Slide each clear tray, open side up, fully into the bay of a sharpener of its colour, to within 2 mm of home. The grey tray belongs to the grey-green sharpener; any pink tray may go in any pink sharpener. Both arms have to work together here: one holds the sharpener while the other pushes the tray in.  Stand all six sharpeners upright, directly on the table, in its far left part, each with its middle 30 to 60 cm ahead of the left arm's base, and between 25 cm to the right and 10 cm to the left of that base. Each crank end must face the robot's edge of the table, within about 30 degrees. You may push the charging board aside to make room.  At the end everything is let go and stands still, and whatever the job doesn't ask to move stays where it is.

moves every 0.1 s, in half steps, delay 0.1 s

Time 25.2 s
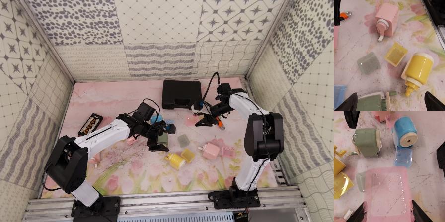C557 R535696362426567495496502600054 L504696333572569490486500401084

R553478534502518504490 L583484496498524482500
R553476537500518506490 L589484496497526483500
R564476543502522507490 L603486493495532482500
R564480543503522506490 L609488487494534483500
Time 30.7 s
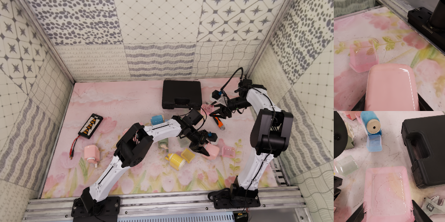C557 R554694374425565512517502598054 L554715329572553455450496414054

L503414508508498494490
L502408507507500493490
L483390515505496491490
L465372522505492491490
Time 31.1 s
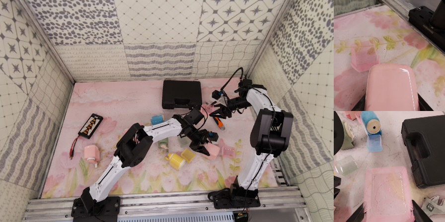C557 R554694374425565512517502598054 L554714329571555456451495413054

L458364527505490491490
L441366530505484491490
L429382535505482491490
L418398532504480493490
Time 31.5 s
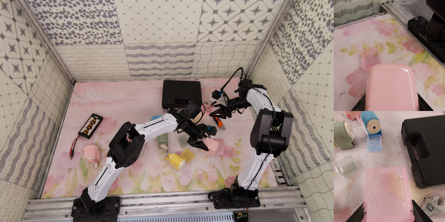C557 R554694374425565512517502598054 L549702332574555460455496411054

L443414526505484491490
R483502489501498499490 L438420525507484490490
R464502480503498497490 L433424525507482490490
R448502470504496496490 L417424527507480490490
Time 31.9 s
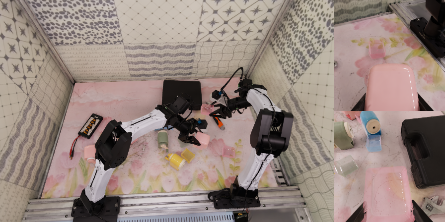C557 R554694374425565513518501598054 L538697335576555466463494407054

R454504476 L437422529510482490490
R451512479 L436422533512482487490
R450522475 L433428530511482488490
R440526468496504496490 L417436527510480490490
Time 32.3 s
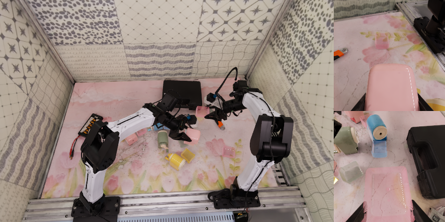C557 R547692370425565513515498599054 L529693339579556473471494404054

R450518477 L434438526510482490490
R450514483 L431436526510482490490
R449516482498506496490 L428438521510484490490
R437522471497504497490 L414442518508482491490
